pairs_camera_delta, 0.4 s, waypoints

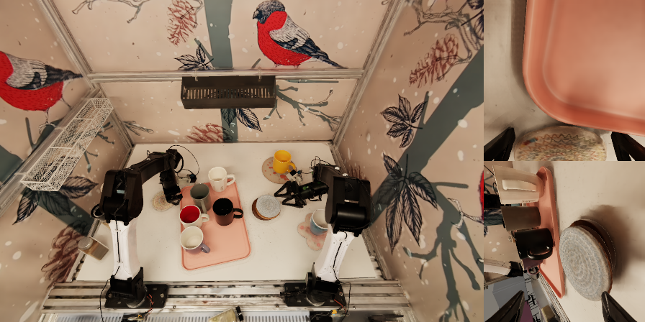R 162 158 897, -84 34 41, 54 55 64, 74. L -319 160 1000, -8 69 72, 45 67 -59, 92. Camera 877, -1 -65 -76

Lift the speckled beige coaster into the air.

R: position x=+16 y=-7 z=-12 rotation rx=-0.4 ry=-0.2 rz=-0.6 grip=+1 | L: position x=-2 y=+0 z=+1 rotation rx=-0.1 ry=-0.2 rz=-0.4 grip=+1
